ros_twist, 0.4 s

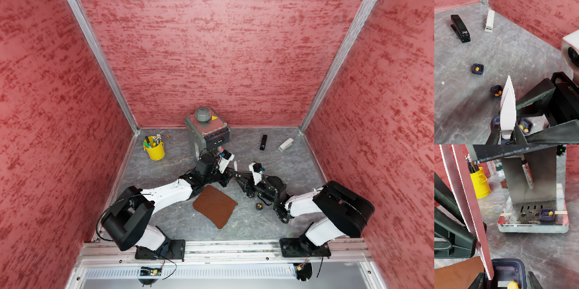R 278 -43 131, 66 73 -20, 69 -69 -22, 30. L 281 -11 173, 41 -81 -42, -80 -54 26, 9. Camera -139 79 870, 64 -2 -77, -2 -100 1

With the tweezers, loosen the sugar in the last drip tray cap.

right_twist: {linear: {x: 0.001, y: -0.001, z: -0.001}, angular: {x: 0.00, y: -0.01, z: -0.01}}
right_gripper: {position: 0.019}
left_twist: {linear: {x: -0.004, y: -0.003, z: 0.003}, angular: {x: 0.00, y: 0.00, z: -0.02}}
left_gripper: {position: 0.000}
